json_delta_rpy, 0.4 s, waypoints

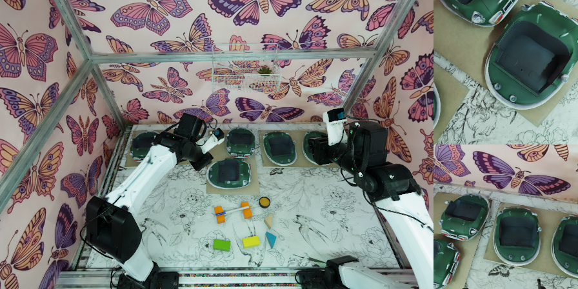R 326 -238 356, 86 17 -48, 20 -98 0, 44. L 370 111 218, 42 -35 -84, -81 -57 -17, 44. Camera -116 61 883, 63 1 -77, -1 -100 -2

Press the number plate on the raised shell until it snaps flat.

{"left": {"position": {"x": -14.2, "y": 77.8, "z": 93.1}, "rotation": {"roll": -16.3, "pitch": -9.0, "yaw": 26.9}}}
